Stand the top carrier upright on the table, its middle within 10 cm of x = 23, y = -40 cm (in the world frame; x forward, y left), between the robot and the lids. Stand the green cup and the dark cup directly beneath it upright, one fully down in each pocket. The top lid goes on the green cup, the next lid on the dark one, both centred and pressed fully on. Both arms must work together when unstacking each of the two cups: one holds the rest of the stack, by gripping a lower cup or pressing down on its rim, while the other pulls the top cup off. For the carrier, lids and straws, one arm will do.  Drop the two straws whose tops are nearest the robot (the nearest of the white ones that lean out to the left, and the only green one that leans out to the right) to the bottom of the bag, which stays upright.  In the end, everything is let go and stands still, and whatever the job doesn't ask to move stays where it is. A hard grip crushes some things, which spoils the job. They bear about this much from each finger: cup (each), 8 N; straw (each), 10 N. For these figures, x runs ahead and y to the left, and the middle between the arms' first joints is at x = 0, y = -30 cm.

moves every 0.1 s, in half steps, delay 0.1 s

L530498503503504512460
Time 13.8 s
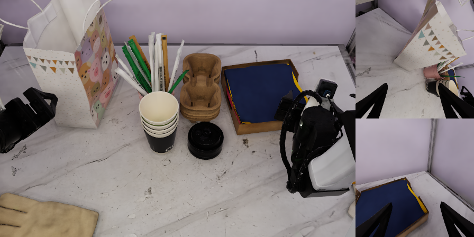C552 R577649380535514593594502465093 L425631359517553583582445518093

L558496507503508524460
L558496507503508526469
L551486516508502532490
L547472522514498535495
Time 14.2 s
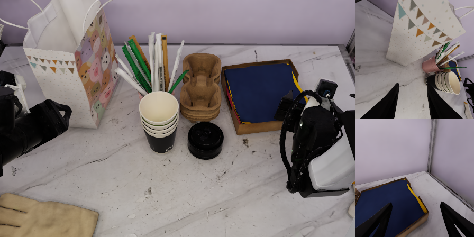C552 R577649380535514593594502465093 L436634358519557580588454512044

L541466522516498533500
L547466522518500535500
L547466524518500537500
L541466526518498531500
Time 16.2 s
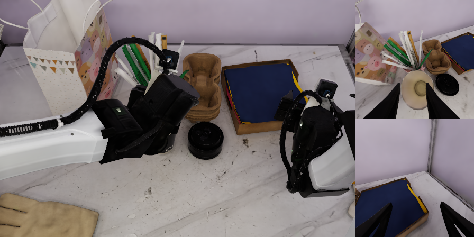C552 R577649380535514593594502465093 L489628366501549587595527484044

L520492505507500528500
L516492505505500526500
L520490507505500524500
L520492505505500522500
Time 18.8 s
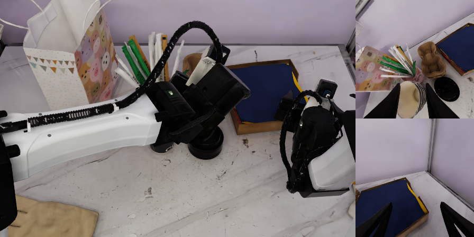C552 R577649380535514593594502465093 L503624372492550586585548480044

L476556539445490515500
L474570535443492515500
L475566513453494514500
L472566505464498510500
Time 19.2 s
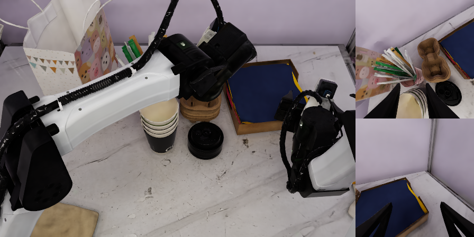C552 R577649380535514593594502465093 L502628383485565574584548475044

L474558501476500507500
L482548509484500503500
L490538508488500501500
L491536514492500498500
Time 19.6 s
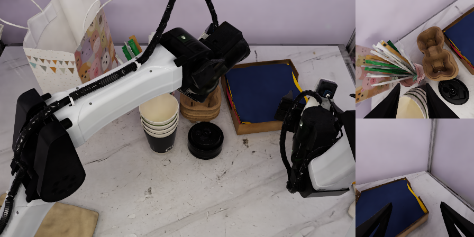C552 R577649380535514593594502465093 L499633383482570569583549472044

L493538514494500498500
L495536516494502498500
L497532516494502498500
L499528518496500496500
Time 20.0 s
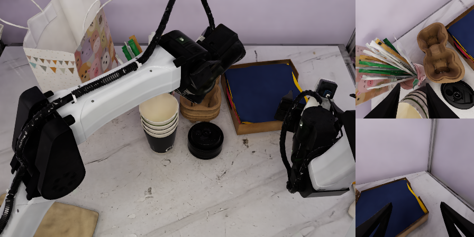C552 R577649380535514593594502465093 L498636385482571568582549472044

L499532516
L499534514494500498500
L498530510494502498500
L498526506494502498500
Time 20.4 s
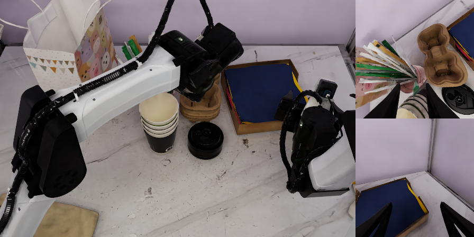C552 R577649380535514593594502465093 L498637387482571568583549472044

L498522504496500496500
L498520504496500496500
L498520502494500496500
L498512502
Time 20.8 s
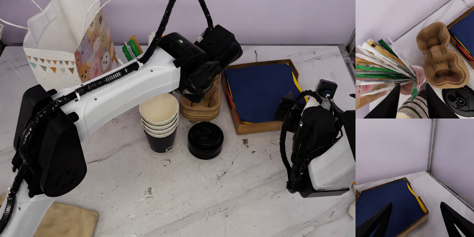C552 R577649380535514593594502465093 L498639387482571568583548471044

L498506502
L500504500
L500504498
hold
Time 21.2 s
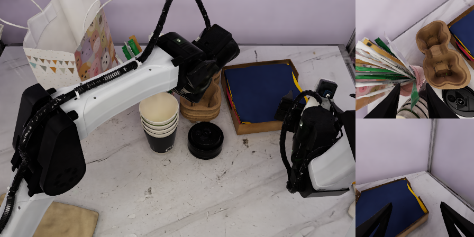C552 R577649380535514593594502465093 L498640388483573567583547470044

hold
hold
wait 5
L500496500502500500495
L500496500502500500495
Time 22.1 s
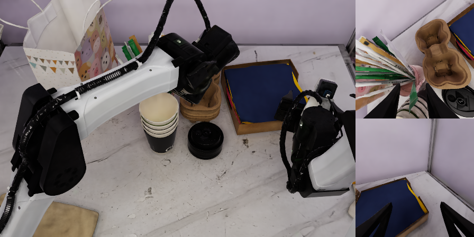C552 R577649380535514593594502465093 L498640388483573566583547470042

L500498500502500500495
L500494500502500500495
L500492500502500500495
L500492500502500500495
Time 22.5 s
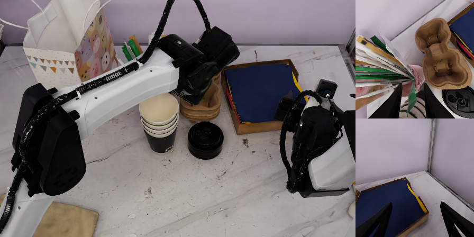C552 R577649380535514593594502465093 L498641388483573566583547470035

L500492500502500500495
L500492502502500500495
L500492502502500500495
L500492502502500500495
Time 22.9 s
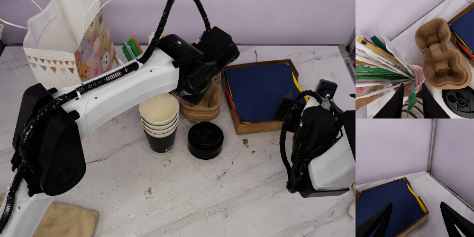C552 R577649380535514593594502465093 L498641388483573566583547470028

L500492502502500500495
L500492502502500500495
L500492502502500500495
L500494500500500500495
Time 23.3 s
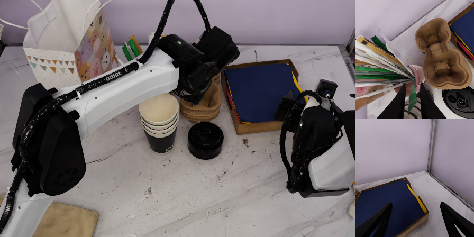C552 R577649380535514593594502465093 L498641388482573566583547470021

L500494500500500500495
L500496500500500500495
L498502498500500502495
L498504498498500502495
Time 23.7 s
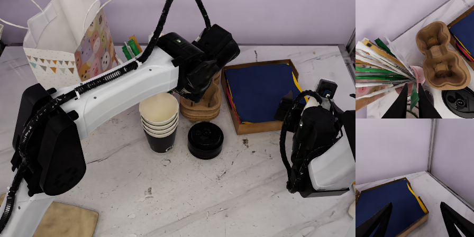C552 R577649380535514593594502465093 L498640388483572567583547471014

L498504498498500502495
L498504498498500502495
L500504498
hold
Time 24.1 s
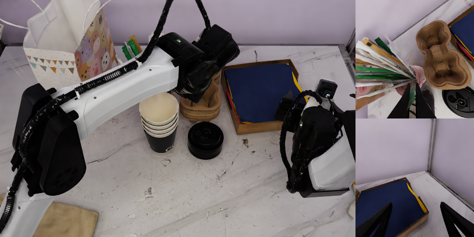C552 R577649380535514593594502465093 L498640388483572567583547471005

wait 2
L500504500
L500504500
L500504500
L500506500
L500506500
L500506500
L500504500
L500504500
L500504500
L500504500
L500504500
L500504500
L500504500
L500504500
L500482492504502492500
L499460486509506486500
L497436478513508477500
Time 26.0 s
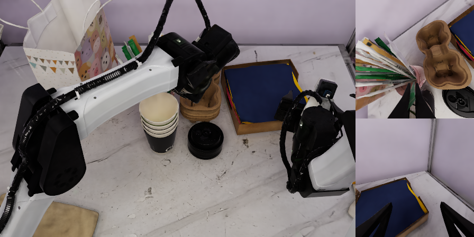C552 R577649380535514593594502465093 L497641388483572567583547471005

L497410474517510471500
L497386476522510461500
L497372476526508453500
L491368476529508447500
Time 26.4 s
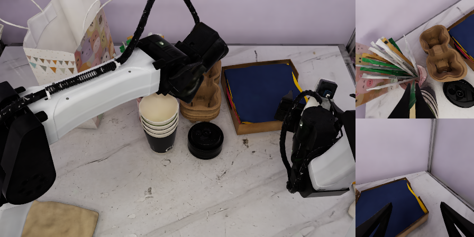C552 R577649380535514593594502465093 L493631383491569572587541472005

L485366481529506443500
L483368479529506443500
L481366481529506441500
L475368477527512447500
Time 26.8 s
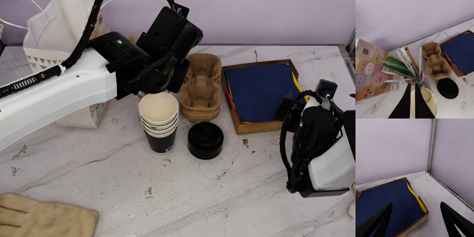C552 R577649380535514593594502465093 L489614378506560580593525475004

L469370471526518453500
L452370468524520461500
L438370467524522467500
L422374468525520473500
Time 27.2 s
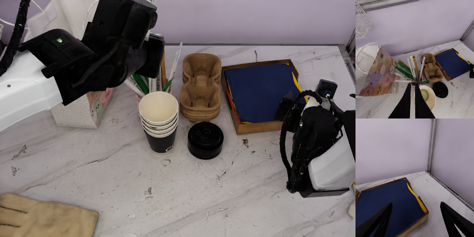C552 R577649380535514593594502465093 L479598374519549585596510473004

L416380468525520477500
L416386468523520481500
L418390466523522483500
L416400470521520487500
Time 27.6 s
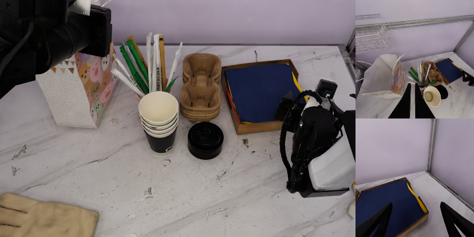C552 R577649380535514593594502465093 L462581372525538589596504472004

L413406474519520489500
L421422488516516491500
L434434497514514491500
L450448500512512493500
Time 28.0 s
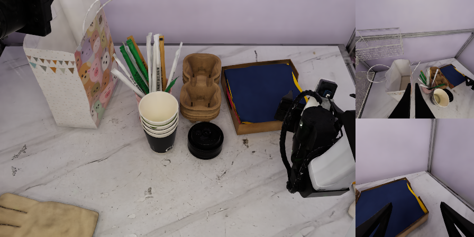C552 R577649380535514593594502465093 L443571373524532592597501475004

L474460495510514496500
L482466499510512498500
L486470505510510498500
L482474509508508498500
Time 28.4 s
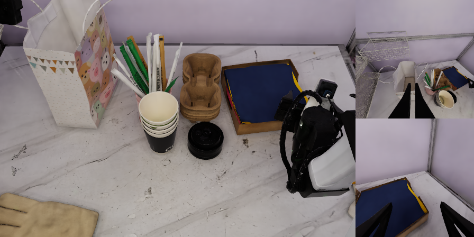C552 R577649380535514593594502465093 L435569375523531592597500476004

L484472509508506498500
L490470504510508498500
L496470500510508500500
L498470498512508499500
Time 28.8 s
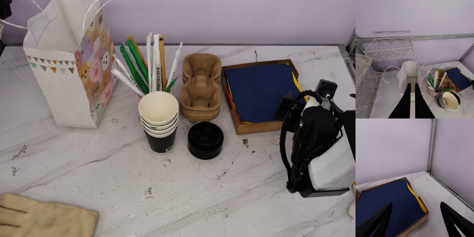C552 R577649380535514593594502465093 L431569377521532592598500478004

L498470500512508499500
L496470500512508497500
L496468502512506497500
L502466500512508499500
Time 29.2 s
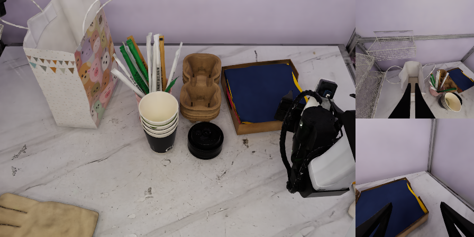C552 R577649380535514593594502465093 L428569378520532593598500479004

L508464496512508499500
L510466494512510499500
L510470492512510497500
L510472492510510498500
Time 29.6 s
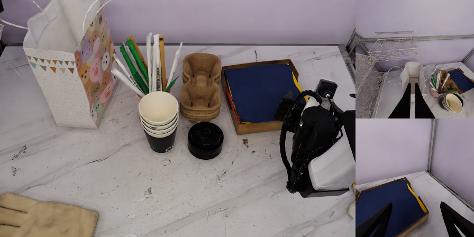C552 R577649380535514593594502465093 L428568379520532593598500479004

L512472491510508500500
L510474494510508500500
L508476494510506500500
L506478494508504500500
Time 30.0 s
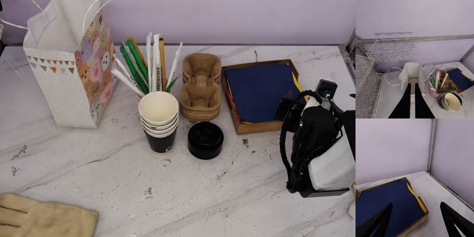C552 R577649380535514593594502465093 L429567379523530592597500476004

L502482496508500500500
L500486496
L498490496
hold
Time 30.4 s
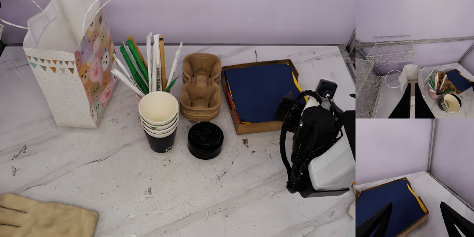C552 R577649380535514593594502465093 L429564378524527593597500475004

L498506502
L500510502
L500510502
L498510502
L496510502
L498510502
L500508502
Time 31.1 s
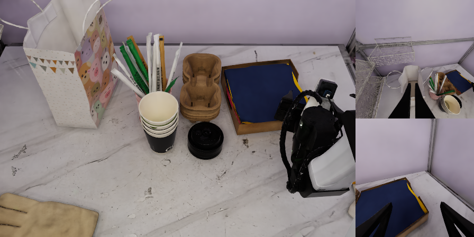C552 R577649380535514593594502465093 L429564378523526594597500476004

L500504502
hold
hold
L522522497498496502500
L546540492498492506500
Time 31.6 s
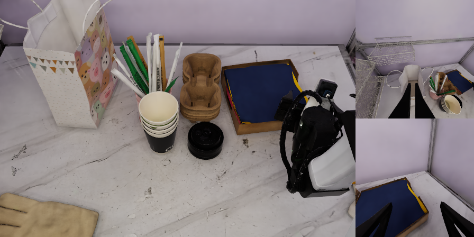C552 R577649380535514593594502465093 L429565378522527594597501477004

L559552487498490508500
L557546487502486508500
L544536490506478508500
L542532492508476508500
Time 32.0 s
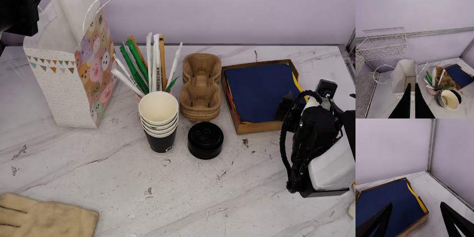C552 R577649380535514593594502465093 L443577375520532592597506476004

L542532492508474508500
L540532494508474508500
L540532494506474508500
L542540498506474508500
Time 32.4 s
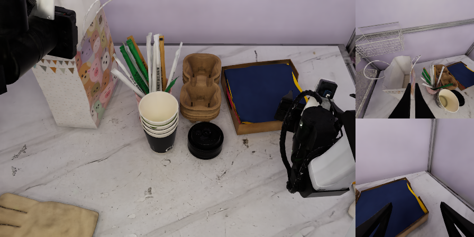C552 R577649380535514593594502465093 L452584372514532594598512482004

L546550500504474508500
L546556500502476508500
L548554498502476508500
L548550496502476508500
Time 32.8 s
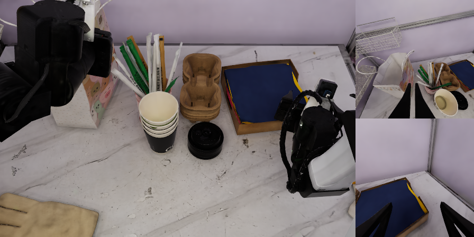C552 R577649380535514593594502465093 L463593371504532595598519489004

L548548494504476508500
L550554494502476508500
L550556492502476508500
L550556492502476508500
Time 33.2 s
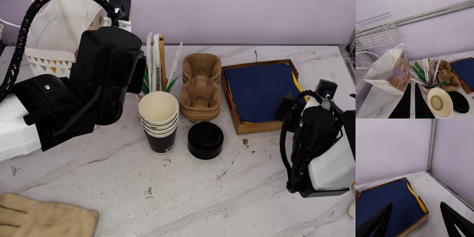C552 R577649380535514593594502465093 L472601369497531595597524495004

L552550492504476508500
L554540491504476508500
L550538490504478508500
L549544488502478510500
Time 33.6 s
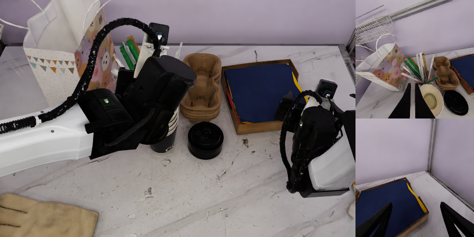C552 R577649380535514593594502465093 L485611367488531594596528503004

L547552486503478512500
L543552486501478514500
L525540487501482512500
L515532487501484514500
